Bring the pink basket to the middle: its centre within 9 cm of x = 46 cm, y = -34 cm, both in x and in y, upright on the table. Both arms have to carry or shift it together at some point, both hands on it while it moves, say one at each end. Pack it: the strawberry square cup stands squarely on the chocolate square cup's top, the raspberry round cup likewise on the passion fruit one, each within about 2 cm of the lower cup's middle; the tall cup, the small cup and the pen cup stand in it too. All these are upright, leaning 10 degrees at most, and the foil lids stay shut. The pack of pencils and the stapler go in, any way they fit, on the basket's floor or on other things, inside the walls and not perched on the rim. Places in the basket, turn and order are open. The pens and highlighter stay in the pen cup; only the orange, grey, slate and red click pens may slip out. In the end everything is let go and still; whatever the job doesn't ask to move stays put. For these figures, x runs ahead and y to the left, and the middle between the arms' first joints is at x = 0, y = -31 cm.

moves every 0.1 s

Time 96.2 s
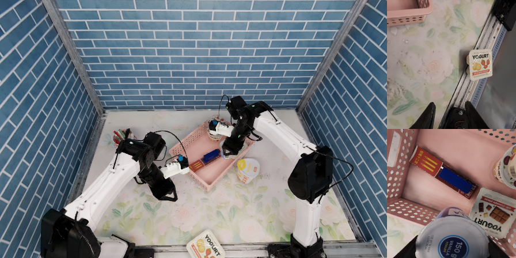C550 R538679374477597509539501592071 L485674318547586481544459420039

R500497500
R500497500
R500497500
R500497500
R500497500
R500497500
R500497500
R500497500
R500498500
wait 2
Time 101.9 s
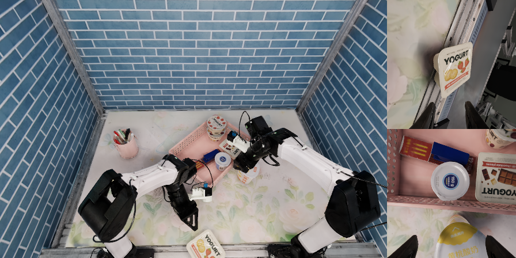C550 R553684360473593526567499574079 L503693298540568439537427442039

R555483484514543510500 L507497493495499497500
R555473487516543511500 L504496493496499498500
R547468491515537509500 L503497492496500498500
R540471491512532507500 L503497493497500498500
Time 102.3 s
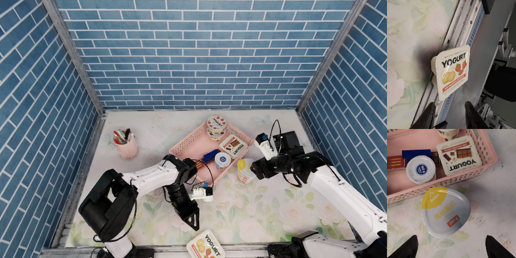C550 R569675353476584549590500544079 L504693298541567438536426444039

R525484497506521504500 L502498493497500499500
R515497500501513501500 L501498496
R509506501498508499500 L500499498
R507507501498506497500
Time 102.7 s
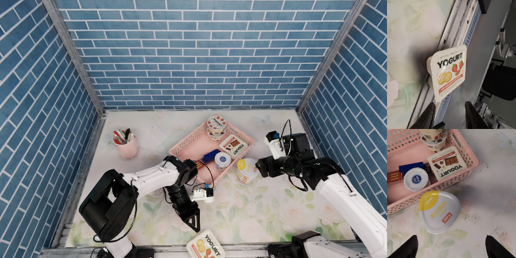C550 R572672353478581555594503533079 L505692297542565437535424445039

R506507501498505497500
R506506501498504497500
R505505500499503497500
R503503500
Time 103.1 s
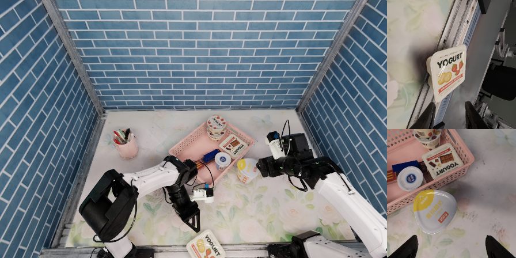C550 R574673353482582554595501530079 L505692297542565437535424446039

R501501500
hold
hold
hold
